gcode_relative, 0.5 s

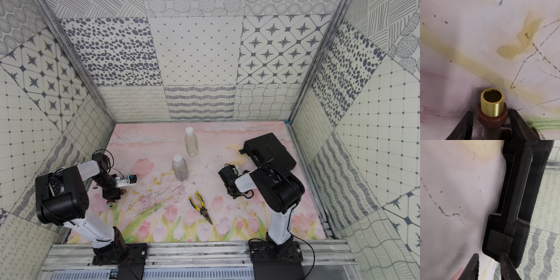R 322 -277 34, 57 -68 -45, 34 -31 89, 22. L 256 398 15, 0 0 -100, -93 -36 0, 41. Camera -129 -58 879, 63 0 -77, -1 -100 -1

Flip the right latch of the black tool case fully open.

T1 G91 G1 X1.0 Y0.0 Z0.7 A0.2 B0.0 C0.3 S21.9
T2 G91 G1 X0.0 Y0.0 Z0.0 A0.0 B0.0 C0.0 S40.0
